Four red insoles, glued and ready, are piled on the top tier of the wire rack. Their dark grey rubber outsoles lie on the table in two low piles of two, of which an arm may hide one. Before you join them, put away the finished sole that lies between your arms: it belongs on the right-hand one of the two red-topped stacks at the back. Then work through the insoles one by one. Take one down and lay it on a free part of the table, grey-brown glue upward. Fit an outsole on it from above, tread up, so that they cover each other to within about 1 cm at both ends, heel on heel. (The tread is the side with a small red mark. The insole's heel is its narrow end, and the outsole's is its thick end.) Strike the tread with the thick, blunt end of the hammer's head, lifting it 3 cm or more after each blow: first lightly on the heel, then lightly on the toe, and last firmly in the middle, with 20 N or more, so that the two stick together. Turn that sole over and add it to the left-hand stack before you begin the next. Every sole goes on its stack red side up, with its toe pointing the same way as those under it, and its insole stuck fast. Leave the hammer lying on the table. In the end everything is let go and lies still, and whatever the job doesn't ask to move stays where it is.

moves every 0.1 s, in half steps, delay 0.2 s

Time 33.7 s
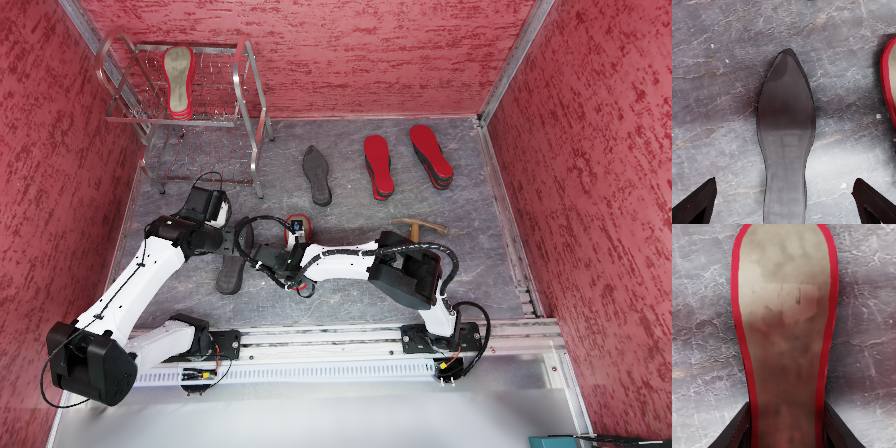C562 R481734345494587549600506502050 L435710349505593536599499488095

R517506499499500493490
R507500499
hold
hold
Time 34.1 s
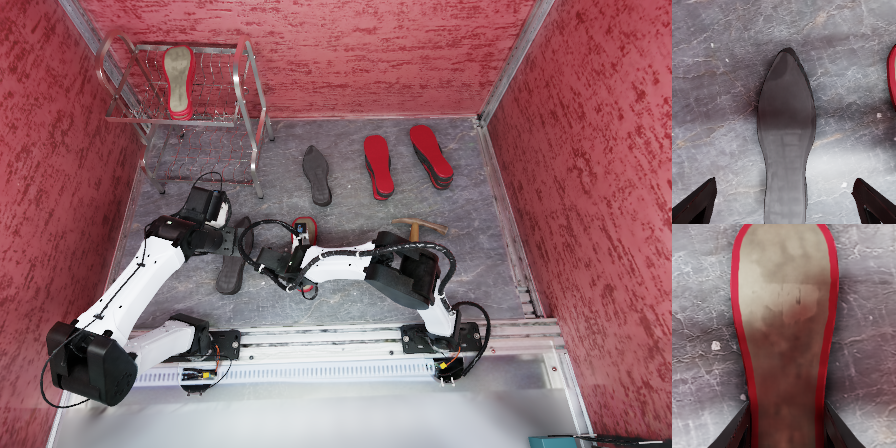C562 R485737344500587550600499502050 L435710349505593536599499488095

R497496500
R497496500
R497496500
R497496500
R497496500
R497496500
R497496500
R497496500
hold
R497498500
R497498500
R497496500
R497498500
R497498500500500500540 L501504492
R497498500500500500540 L500508484
R499478498500500500534 L496518464
R499460498500500500508 L491530445
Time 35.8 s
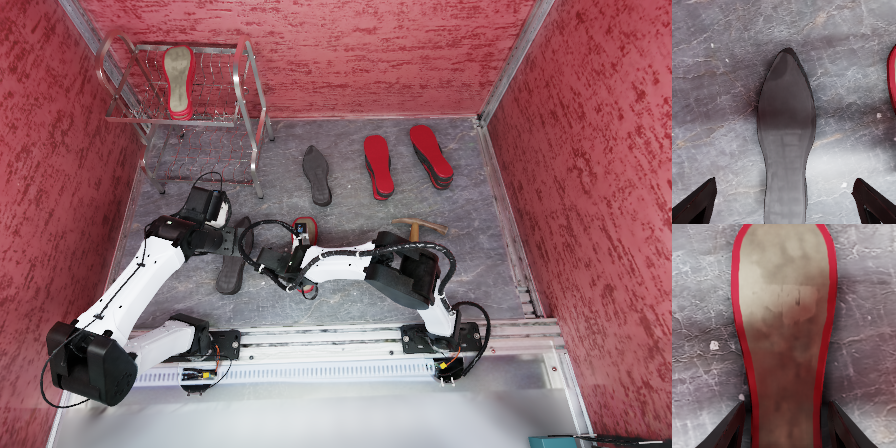C562 R485737344500587549600498502074 L435710349505593536599499488095

R492422491497504513500 L489538428
R486388486495508522500 L487542422497496500500
R493376495487520550500 L488542427496494501500
R502382509479532572500 L486544431494494502500
